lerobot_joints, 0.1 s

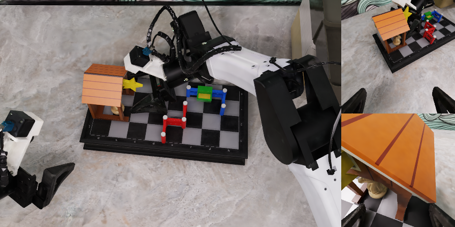R joints 28 146 111 -24 -61 -55, 419 86 55, -19 89 -42, 98 21 0, 88. L joints -7 35 22 -25 22 17, 227 213 147, 68 -47 -56, -57 -82 -1, 92. Camera -24 -11 731, 50 1 -87, 1 -100 -1
{"right_j1.pos": 27.5, "right_j2.pos": 146.2, "right_j3.pos": 110.6, "right_j4.pos": -23.5, "right_j5.pos": -61.0, "right_j6.pos": -55.3, "right_grip.pos": 95, "left_j1.pos": -6.7, "left_j2.pos": 35.1, "left_j3.pos": 21.9, "left_j4.pos": -24.8, "left_j5.pos": 22.2, "left_j6.pos": 16.9, "left_grip.pos": 100}

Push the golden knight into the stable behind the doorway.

{"right_j1.pos": 27.8, "right_j2.pos": 146.9, "right_j3.pos": 112.4, "right_j4.pos": -23.6, "right_j5.pos": -61.2, "right_j6.pos": -54.4, "right_grip.pos": 96, "left_j1.pos": -6.7, "left_j2.pos": 35.1, "left_j3.pos": 21.9, "left_j4.pos": -24.8, "left_j5.pos": 22.2, "left_j6.pos": 16.9, "left_grip.pos": 100}
